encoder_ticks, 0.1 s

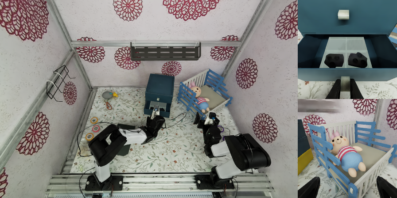R joints 6 90 9 78 15 2, 357 -311 143, 99 -15 -4, -15 -99 -1, 94. L joints -50 105 54 20 -35 -18, 377 6 112, 89 -17 -41, -19 -98 -1, 15. Camera -116 62 882, 64 -1 -77, -1 -100 0
2113,3074,2155,2934,2220,2071,94,1481,3245,2660,2280,1644,1838,15

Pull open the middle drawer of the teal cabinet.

2113,3074,2155,2934,2220,2071,94,1430,3152,2609,2154,1622,1766,10
